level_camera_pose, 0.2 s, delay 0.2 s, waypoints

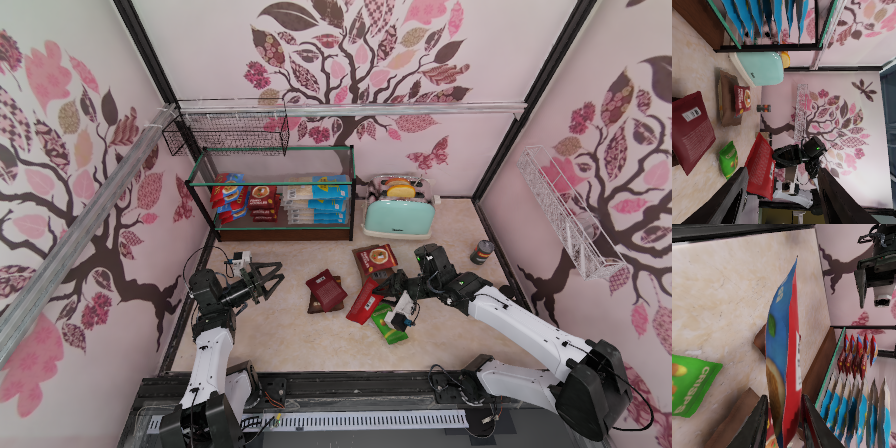R 114 708 330, -80 58 11, -52 -78 34, 28. L -166 657 373, 83 6 56, 6 -100 2, 57. Camera 883, -1 77 64, 100 1 0
R529677333420558511448422534028 L459664343583506556506400502057

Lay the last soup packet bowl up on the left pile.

R514664349409530530473405514025 L457658349580500560500400501058
